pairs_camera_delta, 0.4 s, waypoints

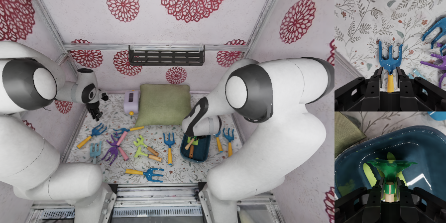R 181 166 934, -3 66 75, 79 48 -39, 19. L -456 39 913, -18 73 66, 82 48 -31, 23. Camera 868, 1 -63 -78

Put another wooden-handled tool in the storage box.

R: position x=-3 y=+0 z=+5 rotation rx=+0.5 ry=-0.2 rz=-0.1 grip=-19 | L: position x=+0 y=+0 z=+0 grip=-1
